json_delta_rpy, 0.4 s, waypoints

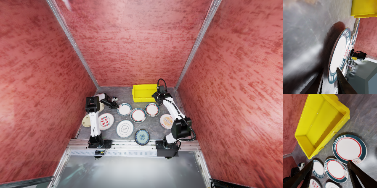R 389 -215 210, 53 15 -83, -58 -66 -49, 72. L 386 219 22, -15 -81 -57, -10 -56 82, 29. Camera -129 -65 924, 63 0 -78, 1 -100 1

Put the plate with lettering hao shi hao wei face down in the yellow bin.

{"right": {"position": {"x": -0.2, "y": -0.2, "z": 0.1}, "rotation": {"roll": 0.0, "pitch": 0.1, "yaw": -0.1}}, "left": {"position": {"x": -7.9, "y": -14.1, "z": -12.0}, "rotation": {"roll": 3.2, "pitch": -0.3, "yaw": -1.3}, "grip": 0.26}}
